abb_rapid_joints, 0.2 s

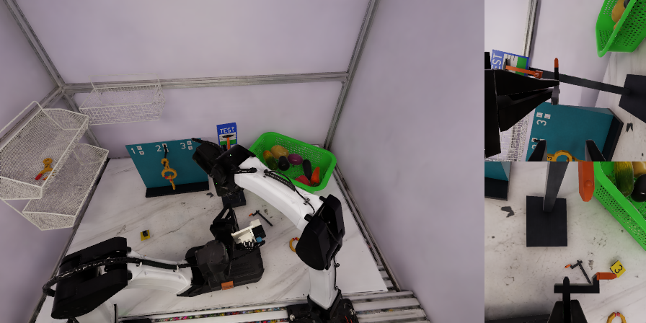R joints 43 106 109 -74 27 28, 343 -72 231, 51 -14 -85, 13 -96 24, 5. L joints -74 103 45 61 -63 81, 261 -50 205, 98 -20 1, -3 -21 -98, 27. Camera -126 -65 822, 69 -5 -72, -8 -100 -1
T_ROB_R: MoveAbsJ [43.4,105.8,109.1,-74.1,27.4,28.2], vmax, fine, tool0;
T_ROB_R: g_MoveTo 5.2;
T_ROB_L: MoveAbsJ [-73.6,103.0,45.5,60.6,-62.6,80.6], vmax, fine, tool0;
T_ROB_L: g_MoveTo 27.1;

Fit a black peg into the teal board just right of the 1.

T_ROB_R: g_MoveTo 0.0;
T_ROB_L: MoveAbsJ [-74.7,106.1,48.4,66.6,-63.2,85.3], vmax, fine, tool0;
T_ROB_L: g_MoveTo 27.7;
